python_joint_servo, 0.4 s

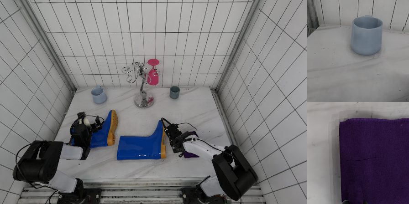R joints 32 82 40 -35 24 16, 252 -227 40, 38 -24 -89, 16 -93 32, 8. L joints -4 90 18 58 -14 -5, 386 323 116, 95 19 -23, 20 -98 4, 93. Camera -122 -60 882, 64 0 -77, -1 -100 0
right.servo_j([0.561, 1.427, 0.695, -0.618, 0.413, 0.287])
right.gripper.move(0.008)
left.servo_j([-0.063, 1.568, 0.319, 1.010, -0.247, -0.095])
left.gripper.move(0.093)

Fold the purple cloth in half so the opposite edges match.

right.servo_j([0.097, 1.246, 0.783, -0.781, -0.050, -0.085])
right.gripper.move(0.000)
